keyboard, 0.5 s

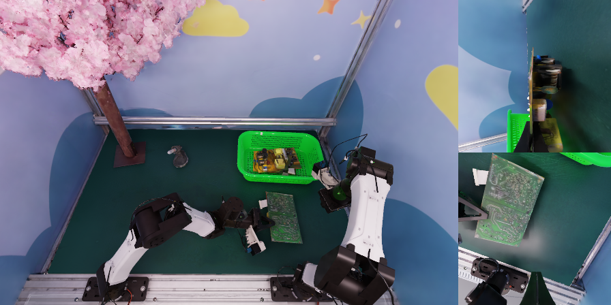R 317 667 332, -12 98 15, 93 6 35, 0. L 171 822 329, 97 25 0, -25 97 0, 2. Camera 879, 1 77 63, 100 -1 0

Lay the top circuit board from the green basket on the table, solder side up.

R> w1 L> f2 x2
